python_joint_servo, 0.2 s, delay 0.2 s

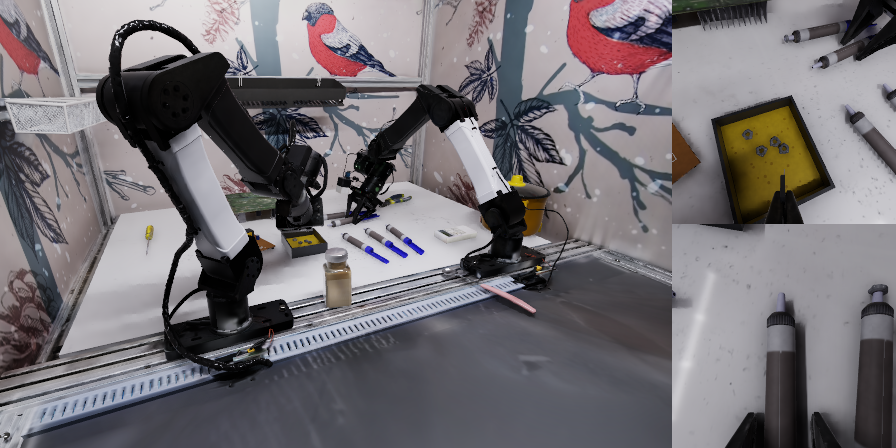R joints 13 128 88 -47 -37 -84, 388 -108 15, -9 61 -79, 99 15 1, 36. L joints -51 69 22 5 -18 -23, 232 96 81, 68 -35 -64, -39 -92 9, 3. Camera -511 336 390, 85 -37 -37, -40 -92 0
right.servo_j([0.235, 2.239, 1.541, -0.814, -0.644, -1.467])
right.gripper.move(0.036)
left.servo_j([-0.897, 1.198, 0.379, 0.093, -0.322, -0.397])
left.gripper.move(0.003)

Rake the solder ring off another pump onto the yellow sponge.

right.servo_j([0.235, 2.179, 1.616, -0.952, -0.644, -1.459])
right.gripper.move(0.037)
left.gripper.move(0.000)
